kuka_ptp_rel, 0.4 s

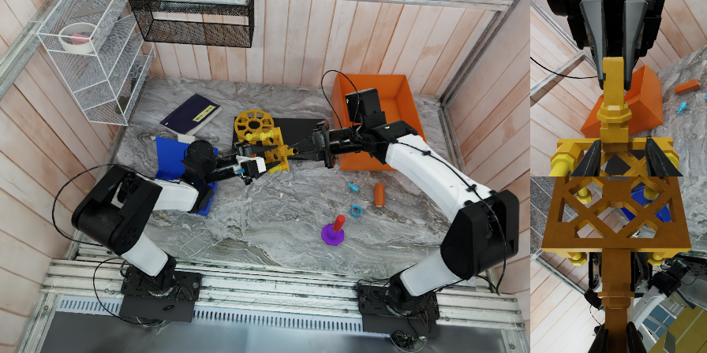R joints 28 88 73 -30 -56 92, 278 -10 259, -2 92 -39, -68 -30 -67, 15. L joints -24 88 27 65 45 38, 289 38 217, 34 -94 5, -69 -28 -67, 34. Camera -186 33 894, 52 3 -85, 7 -100 1

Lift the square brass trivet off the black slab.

R: PTP_REL {A1 -0.20, A2 0.00, A3 -0.15, A4 0.05, A5 -0.03, A6 -0.06}
R: GRIP(0.0)
L: PTP_REL {A1 -0.94, A2 2.20, A3 1.47, A4 0.84, A5 -1.11, A6 0.13}
L: GRIP(26.5)
